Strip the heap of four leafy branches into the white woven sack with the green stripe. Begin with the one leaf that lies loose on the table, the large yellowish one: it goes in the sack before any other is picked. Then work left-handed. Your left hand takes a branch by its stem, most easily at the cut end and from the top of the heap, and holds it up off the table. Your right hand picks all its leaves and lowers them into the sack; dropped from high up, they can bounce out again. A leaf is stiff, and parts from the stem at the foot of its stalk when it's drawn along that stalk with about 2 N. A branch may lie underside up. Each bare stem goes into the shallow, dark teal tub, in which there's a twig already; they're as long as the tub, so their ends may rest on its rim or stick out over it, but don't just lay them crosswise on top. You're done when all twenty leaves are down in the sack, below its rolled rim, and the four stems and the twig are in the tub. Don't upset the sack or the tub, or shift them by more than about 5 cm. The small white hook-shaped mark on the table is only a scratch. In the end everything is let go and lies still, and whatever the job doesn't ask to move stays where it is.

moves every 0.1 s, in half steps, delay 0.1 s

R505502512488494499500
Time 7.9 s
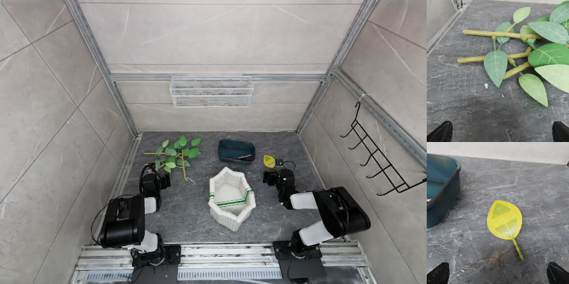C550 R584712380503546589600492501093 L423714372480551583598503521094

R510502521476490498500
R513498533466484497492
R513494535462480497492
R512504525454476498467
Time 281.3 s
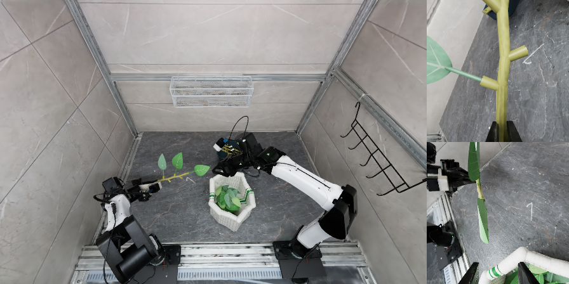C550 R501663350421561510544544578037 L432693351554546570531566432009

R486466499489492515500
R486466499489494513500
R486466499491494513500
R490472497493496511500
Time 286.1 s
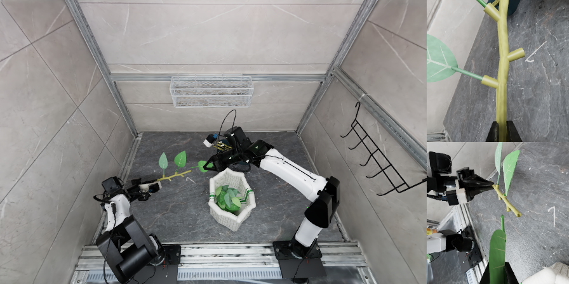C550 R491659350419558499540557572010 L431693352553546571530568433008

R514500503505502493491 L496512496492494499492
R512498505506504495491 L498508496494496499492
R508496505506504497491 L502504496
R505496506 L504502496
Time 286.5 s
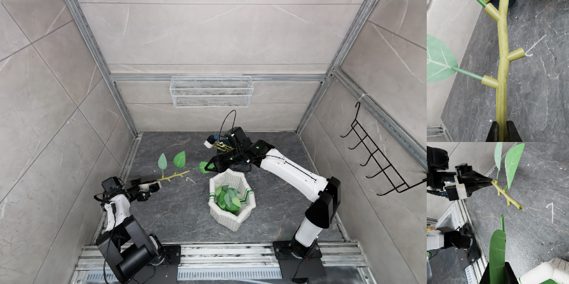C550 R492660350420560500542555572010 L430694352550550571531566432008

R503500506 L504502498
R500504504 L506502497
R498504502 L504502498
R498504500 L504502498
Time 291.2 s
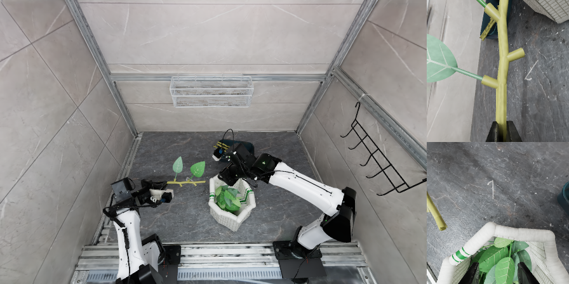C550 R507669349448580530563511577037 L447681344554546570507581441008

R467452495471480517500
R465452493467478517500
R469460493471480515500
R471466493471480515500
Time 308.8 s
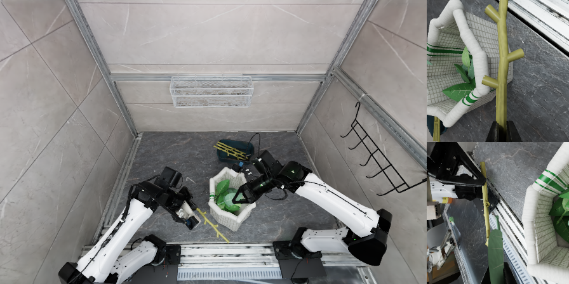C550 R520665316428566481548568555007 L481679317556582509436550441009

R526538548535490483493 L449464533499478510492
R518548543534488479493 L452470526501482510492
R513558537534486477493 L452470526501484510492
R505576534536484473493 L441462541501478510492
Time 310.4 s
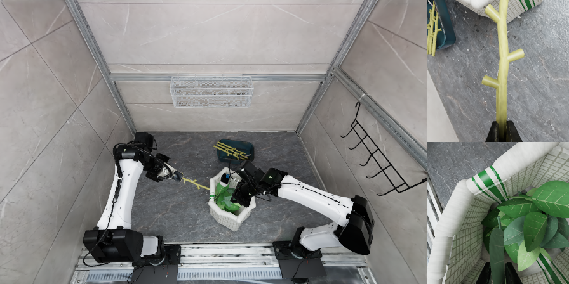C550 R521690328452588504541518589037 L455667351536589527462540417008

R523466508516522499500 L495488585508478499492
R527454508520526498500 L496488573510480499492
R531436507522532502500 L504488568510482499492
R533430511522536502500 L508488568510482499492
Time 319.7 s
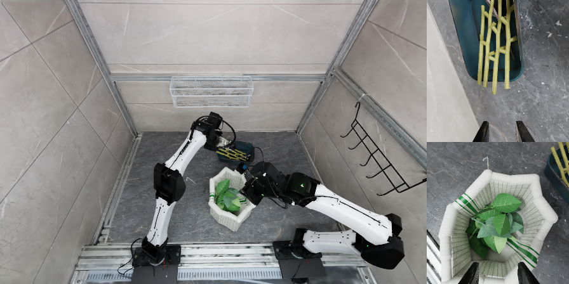C550 R530668330455580539567501574037 L506681398525589538467545417025

hold
hold
hold
hold
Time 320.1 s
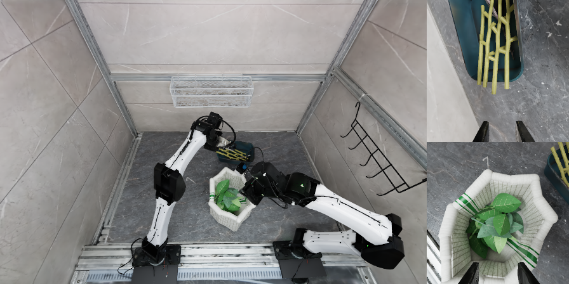C550 R530668330455580539567501574037 L506681398525589538467545417025

done
